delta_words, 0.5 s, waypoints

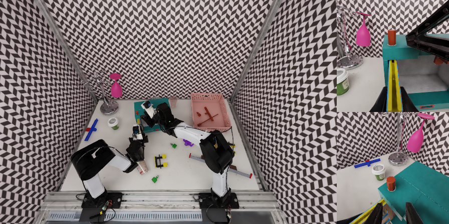R -155 659 524, -82 29 49, 52 1 85, 32. L -187 726 476, -13 -1 99, 99 0 13, 14. Camera 878, -1 77 64, 100 1 0

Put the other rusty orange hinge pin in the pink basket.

R left 8 up 14 away 1 tipaway 3 cw 1 tipleft 3 close 1 L right 0 close 14
